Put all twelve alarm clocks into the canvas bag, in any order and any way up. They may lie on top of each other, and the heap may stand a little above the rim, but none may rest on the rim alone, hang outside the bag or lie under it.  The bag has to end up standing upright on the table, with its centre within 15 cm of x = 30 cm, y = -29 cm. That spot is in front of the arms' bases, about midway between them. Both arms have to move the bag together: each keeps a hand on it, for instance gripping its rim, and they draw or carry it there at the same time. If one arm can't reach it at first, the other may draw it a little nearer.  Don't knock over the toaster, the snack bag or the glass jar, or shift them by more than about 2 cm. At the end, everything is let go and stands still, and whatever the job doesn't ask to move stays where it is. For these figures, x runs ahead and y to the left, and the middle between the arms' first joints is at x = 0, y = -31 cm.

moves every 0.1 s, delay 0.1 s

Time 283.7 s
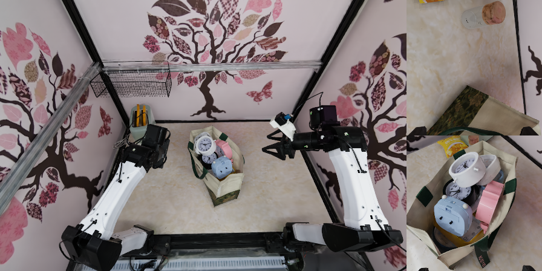C550 R553628347426558536548507588070 L448656356491578562523441577071

L478506506505497491500
L471510504505495490500
L479507504504497492500
L486504506505500493500
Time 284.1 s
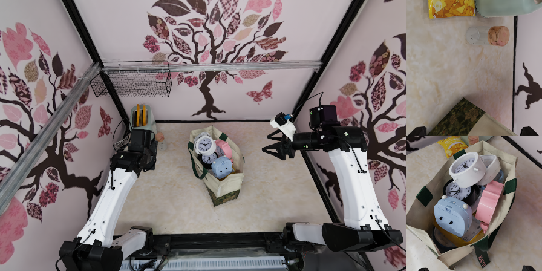C550 R553628347426558536548507588070 L436659354490576564508437577071

L490503507505501494500
L488504506504500494500
L490503505504500495500
L493502506504501495500
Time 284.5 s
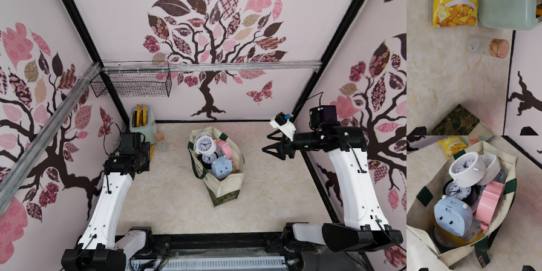C550 R553628347426558536548507588070 L430660354491575565501434576071

L495502506504502496500
L496502506504502497500
L496502506503502497500
L496502506503501497500
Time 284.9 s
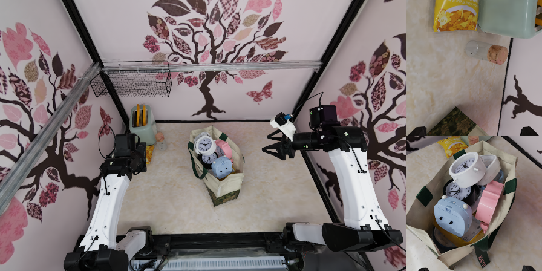C550 R553628347426558536548507588070 L427661354491574566497433574071

L495502506503501497500
L498502506503502498500
L501501506503503498500
L503499506503503499500
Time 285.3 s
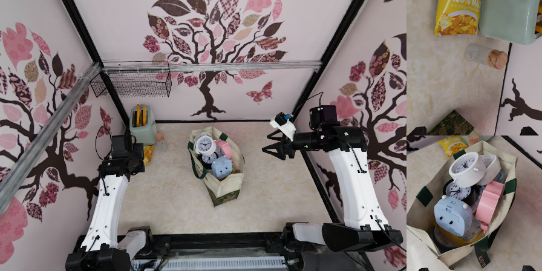C550 R553628347426558536548507588070 L424661353491574567494433574071

L503499506503503499500
L502500506502503499500
L502500506502503499500
L502501505502503499500
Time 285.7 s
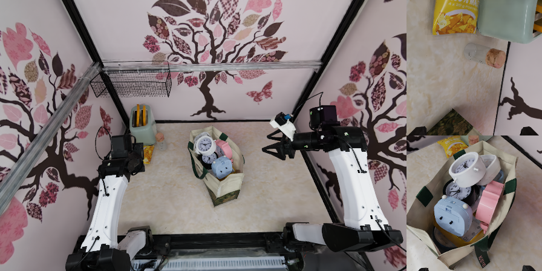C550 R553628347426558536548507588070 L425661354492573568495432573071

L502502504
L501502503
hold
hold
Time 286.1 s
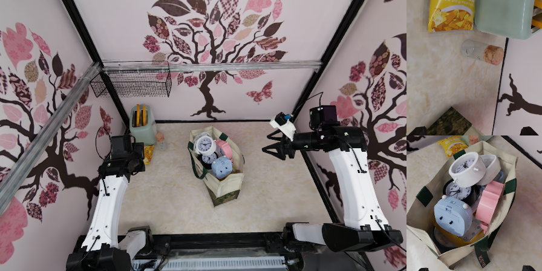C550 R553628347426558536548507588070 L425661355494572569496431572071

hold
hold
hold
hold
